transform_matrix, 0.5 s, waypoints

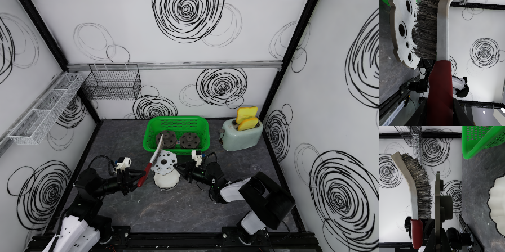R 241 1 183, 36 93 1, -1 2 -100, 6. L 163 123 244, 34 -94 -4, 7 -2 100, 31. Camera -148 -69 882, 67 1 -74, 0 -100 -1
right matrix: 0.933 -0.009 0.360 0.241 -0.360 0.016 0.933 0.001 -0.015 -1.000 0.012 0.183; gripper: 0.006
left matrix: 0.938 0.070 0.339 0.163 0.341 -0.019 -0.940 0.123 -0.060 0.997 -0.042 0.244; gripper: 0.031

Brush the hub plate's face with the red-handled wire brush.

right matrix: 0.932 -0.011 0.362 0.240 -0.362 0.016 0.932 0.000 -0.016 -1.000 0.011 0.183; gripper: 0.000
left matrix: 0.918 0.177 0.356 0.166 0.366 -0.026 -0.930 0.124 -0.156 0.984 -0.089 0.209; gripper: 0.000
